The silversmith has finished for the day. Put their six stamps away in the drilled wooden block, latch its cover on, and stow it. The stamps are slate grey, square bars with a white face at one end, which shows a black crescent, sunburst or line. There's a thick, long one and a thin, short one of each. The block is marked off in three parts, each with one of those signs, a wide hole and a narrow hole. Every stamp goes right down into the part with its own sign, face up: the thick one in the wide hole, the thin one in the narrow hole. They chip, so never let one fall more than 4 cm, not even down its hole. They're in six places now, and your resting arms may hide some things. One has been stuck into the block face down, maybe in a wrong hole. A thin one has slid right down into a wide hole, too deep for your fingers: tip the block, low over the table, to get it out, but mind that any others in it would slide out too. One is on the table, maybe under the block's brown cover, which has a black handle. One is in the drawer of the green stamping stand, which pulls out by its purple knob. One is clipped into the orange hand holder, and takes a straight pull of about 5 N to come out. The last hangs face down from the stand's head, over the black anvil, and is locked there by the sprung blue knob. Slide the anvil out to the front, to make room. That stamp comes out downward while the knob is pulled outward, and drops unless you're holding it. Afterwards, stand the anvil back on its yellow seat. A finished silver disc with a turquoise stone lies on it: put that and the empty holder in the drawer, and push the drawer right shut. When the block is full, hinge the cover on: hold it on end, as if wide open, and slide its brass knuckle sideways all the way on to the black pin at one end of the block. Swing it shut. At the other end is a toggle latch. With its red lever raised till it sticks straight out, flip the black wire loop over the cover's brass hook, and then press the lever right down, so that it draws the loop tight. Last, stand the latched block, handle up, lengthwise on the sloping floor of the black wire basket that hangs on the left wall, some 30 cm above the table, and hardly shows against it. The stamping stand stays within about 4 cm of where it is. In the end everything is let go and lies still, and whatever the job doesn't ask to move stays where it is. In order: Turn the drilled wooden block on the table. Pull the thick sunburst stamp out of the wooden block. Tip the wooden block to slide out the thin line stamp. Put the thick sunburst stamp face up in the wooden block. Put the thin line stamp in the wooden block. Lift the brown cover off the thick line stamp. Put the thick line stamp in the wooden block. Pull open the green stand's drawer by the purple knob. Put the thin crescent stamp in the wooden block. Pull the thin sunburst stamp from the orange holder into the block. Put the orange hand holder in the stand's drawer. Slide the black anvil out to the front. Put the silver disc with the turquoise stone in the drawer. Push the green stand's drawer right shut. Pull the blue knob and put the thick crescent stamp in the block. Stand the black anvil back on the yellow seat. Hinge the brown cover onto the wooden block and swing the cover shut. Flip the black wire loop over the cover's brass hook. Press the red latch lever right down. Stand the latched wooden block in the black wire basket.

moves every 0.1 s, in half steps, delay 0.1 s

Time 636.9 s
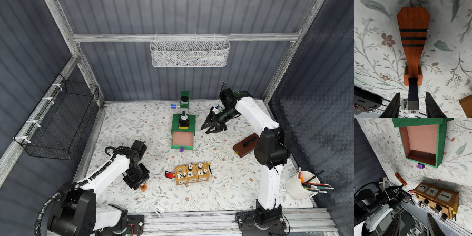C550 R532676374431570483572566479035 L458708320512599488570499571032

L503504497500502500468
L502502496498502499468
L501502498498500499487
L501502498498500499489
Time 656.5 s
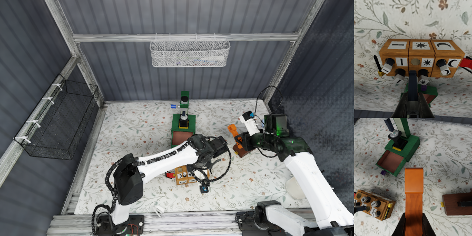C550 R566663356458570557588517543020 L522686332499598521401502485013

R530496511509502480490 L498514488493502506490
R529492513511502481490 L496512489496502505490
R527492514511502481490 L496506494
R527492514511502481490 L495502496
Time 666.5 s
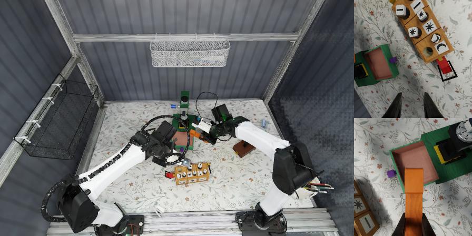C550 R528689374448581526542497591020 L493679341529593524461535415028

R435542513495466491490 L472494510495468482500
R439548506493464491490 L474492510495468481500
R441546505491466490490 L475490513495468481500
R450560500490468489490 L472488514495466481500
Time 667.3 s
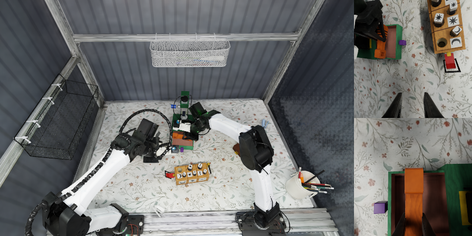C550 R508704381447584509511497599020 L482674344536587533499536407028

R508506486493496497490 L460486517494456473500
R507504488493498497490 L459482519495454472500
R507506488493500497490 L461480520495452472500
R508508486493500497490 L461482520495452472500
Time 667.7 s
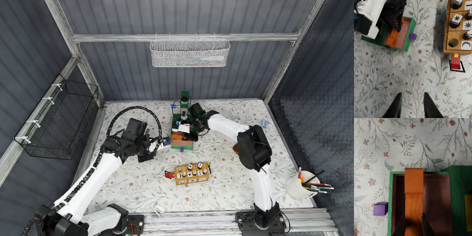C550 R507705381447585507509497600020 L475671347537583540525533409028

R507508488493500497490 L461484520495452472500
R507508490494500498490 L460482522496452470500
R505506493 L459482524496452470500
R503504497 L459482524496452470500
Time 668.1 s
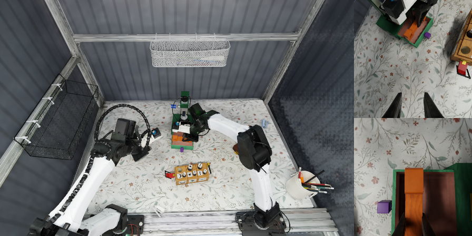C550 R508705380448585505509499600020 L467668349537579549551526418028

R503504499 L459480524496454470500
R502504501 L457480523496454470500
R502504501 L473488517498468480500
L478486516500470480500
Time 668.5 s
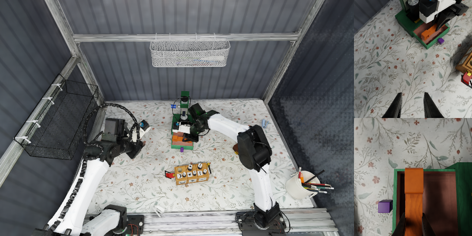C550 R508705379448585505509500600020 L460665352534575556573516434028

L480486515499472482500
L475486517499472482500
L479488517499478487500
L482488516500482489500
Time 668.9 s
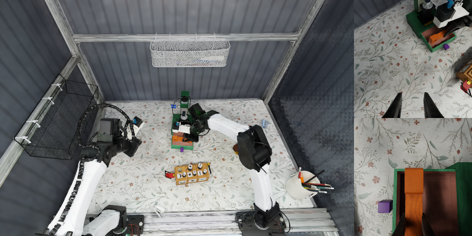C550 R508706379448585505509500600020 L456663353532574559583509445028

L487486516502484490500
L484484517504482491500
L481482518505482489500
L481482518505482489500
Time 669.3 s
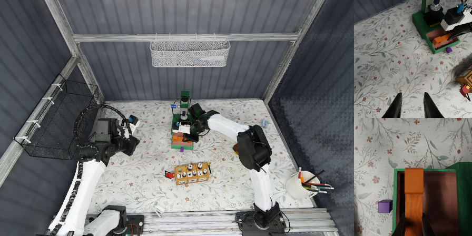C550 R508706379448586504508500600020 L454663354531574560587504451028

L482482516506484492500
L489484515505490493500
L494486513505494498500
L497488512505496498500
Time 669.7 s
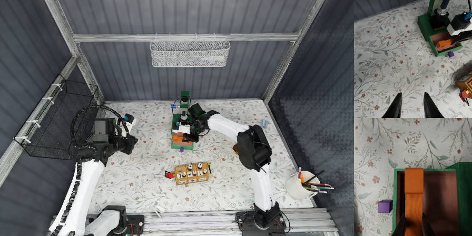C550 R508706379448586504508500600020 L452662355529572563591499459028

L497488512506498501500
L497488512506500501500
L497488512506500501500
L498488510506500501500
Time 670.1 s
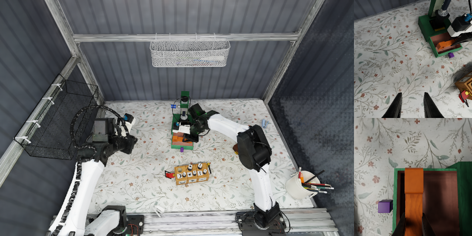C550 R508706379448586504508500600020 L452662355529572563591499460028

L499490508
L499492506
L500496504
hold
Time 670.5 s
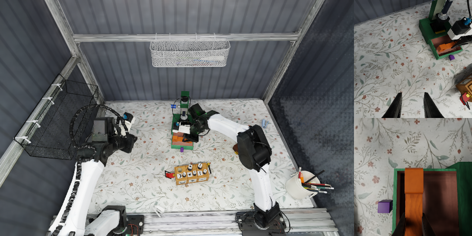C550 R508706379448586504508500600020 L452661356529571565592500460028

hold
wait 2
R504514506
R506526511502502501490
R505526509
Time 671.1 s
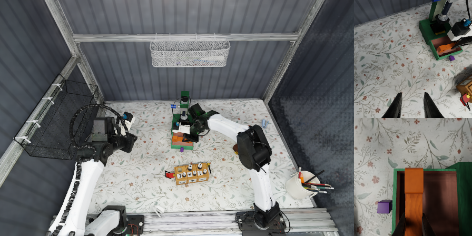C550 R508707379448585504508500600020 L452660356529570565592500460028

R505526509
R502518510
R502516512
R502518510
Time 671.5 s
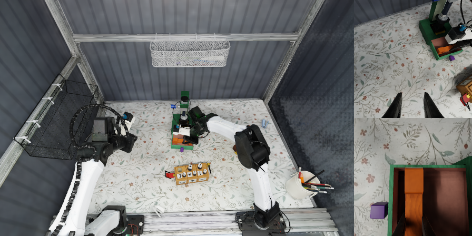C550 R508711379448586504508500600020 L452661356529570565592500460028

R502516510
R503514508
R503514508
R503512508
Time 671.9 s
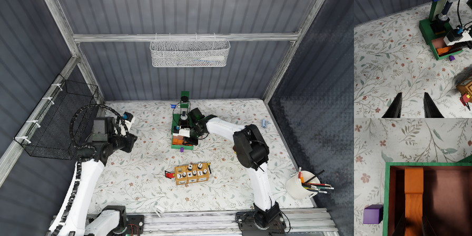C550 R508714380448585505508500600020 L452661356529570565592500460028

R504512506
R505512504
R503512503
R503512503
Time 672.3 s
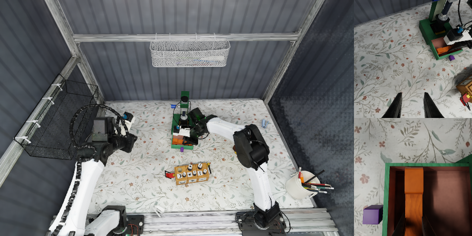C550 R508714380447585505509500600020 L452661356529570565592500460028

R504512502
R504512502
R504512502
R503512499
R503512497
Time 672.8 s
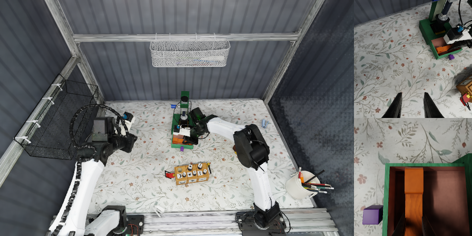C550 R508714381447584506509499600020 L452661356529570565592500460028

R503512497
R505512498
R505512498
R505512498
R501508498499500497490
R500502500500500500490
R501502498500500500514
R502502501500500500510
R501502498500500500508
R500492500
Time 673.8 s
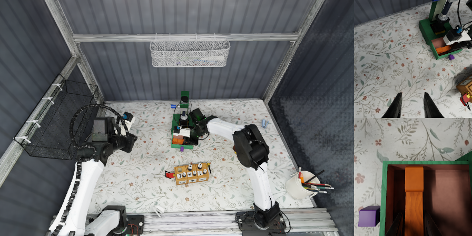C550 R508716381447584506509499600030 L452661356529570565592500460028

R500486500
R500484500
R500484500
R500480500
R500478500
R501436498
R503394499499500497500
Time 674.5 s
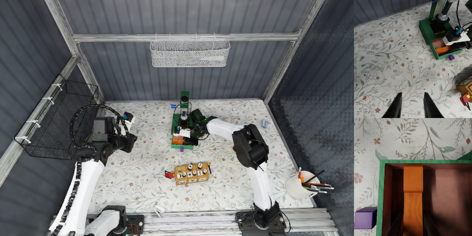C550 R508716381447584506509499600029 L452661356529570565592500460028

R497386501507510503500
R494390504515520511500
R498418506521534516506
R493444512524542519506
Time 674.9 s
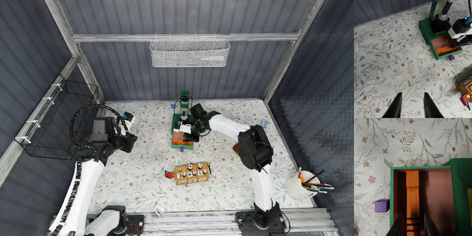C550 R509705380447584509513498599030 L452661356529570565592500460028

R487458525527546523507
R483454539532550527500
R482442547537552529506
R480432550539552530500
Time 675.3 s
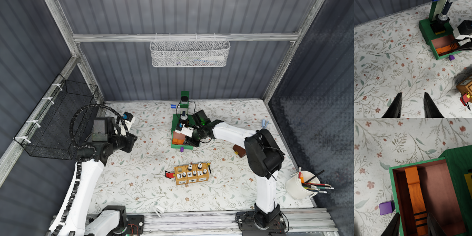C550 R510706378447581524533494594038 L452661356529570565592500460028

R480428552540552533506
R481428553542554534500
R485430550542554534506
R487428549542556534500
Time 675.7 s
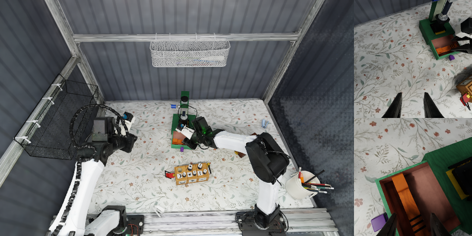C550 R509706380449573545553486584046 L452661356529570565592500460028

R487424549541556535506
R492420549543556536500
R495420548542556538505
R498424545542558538500
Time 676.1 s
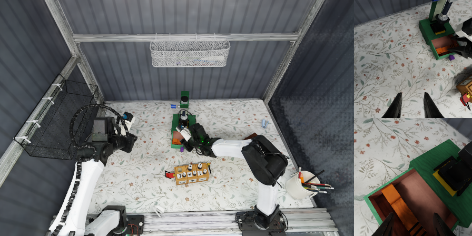C550 R508705383455562564571481568053 L452661356529570565592500460028

R500428541541558537506
R501438538539558536500
R507444534536558533506
R512444532534558532500
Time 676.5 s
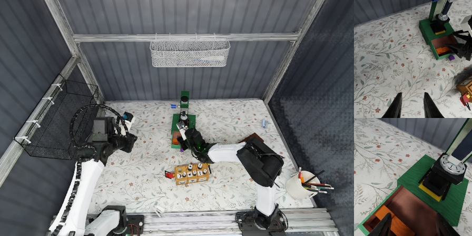C550 R506699387466547582586481547060 L452661356529570565592500460028

R513442530533558534505
R511440529537558536500
R509438530539558536506
R508436527539558536500
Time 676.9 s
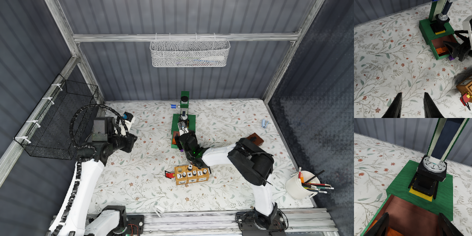C550 R507699389483535592596484524066 L452661356529570565592500460028

R512442533533550534505
R515448535529540530500
R516458533522530525500
R513464530519524521500
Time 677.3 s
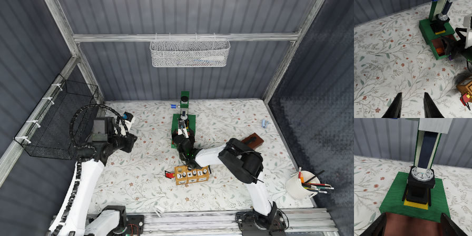C550 R507696392498524597599490504072 L452661356529570565592500460028

R510468528517520521500
R510470528516518518500
R511472529516518518500
R512472527514516517500
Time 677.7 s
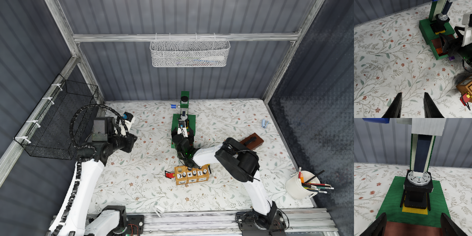C550 R507696395503520598600493498072 L452661356529570565592500460028

R511470520513514516500
R509468515511512514500
R506468511511510514500
R504470511511508514500
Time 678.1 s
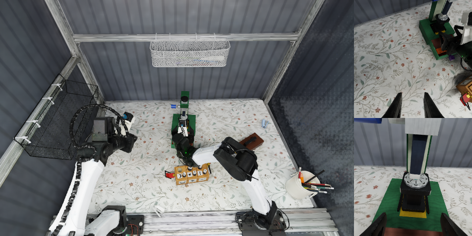C550 R508696396506519598600494495072 L452661356529570565592500460028

R504470511511508514500
R504474511510508513500
R503484508508506508500
R503494503
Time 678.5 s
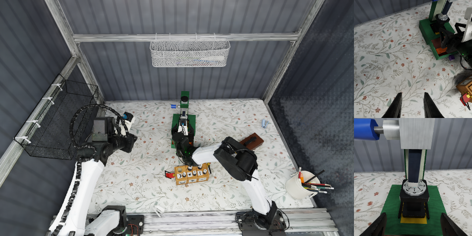C550 R508693397507516598600499493072 L452661356529570565592500460028

hold
R501504498
hold
hold
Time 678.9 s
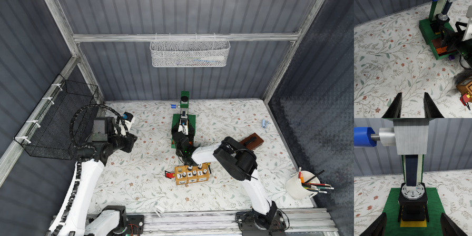C550 R508692398509514599600501491072 L452661356529570565592500460028

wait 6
R501506518
R503508534
R502510545497500497500
R498506545
R494500530
R490500522
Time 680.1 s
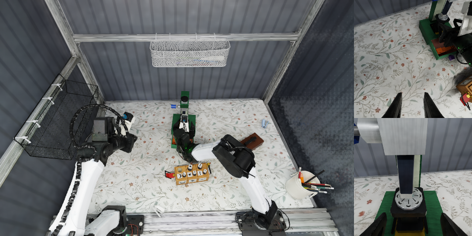C550 R510693404511514598599500489072 L452661356529570565592500460028

R491504520
R492504523
R496504524
R496504524
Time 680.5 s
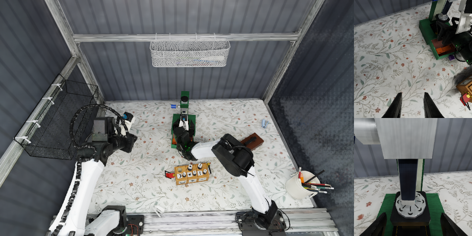C550 R510694407510514598599500490072 L452661356529570565592500460028

R494502524
R492500518
R493500512
R492500508
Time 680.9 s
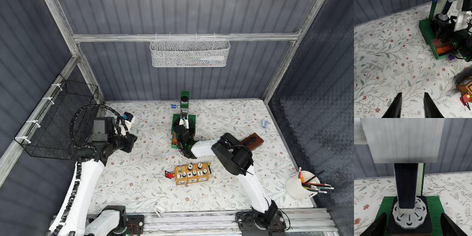C550 R510694409510515598599500490072 L452661356529570565592500460028

R493500506
R493500506500498500492
R493500506500498500492
R496500505500498500484
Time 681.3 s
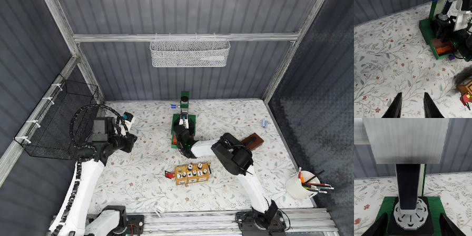C550 R510694409510515598599500490069 L452661356529570565592500460028

R497500503500498500484
R499498502500498500484
R500498500500500500484
R500498500500500500484
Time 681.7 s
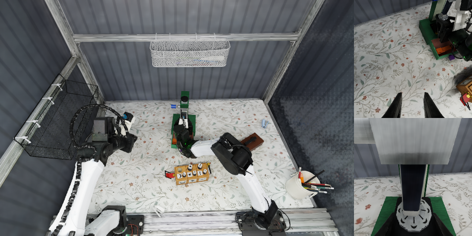C550 R509694410509515599600500491048 L452661356529570565592500460028

R500500500500500500492
R500498500500500500492
R500500500500500500492
hold
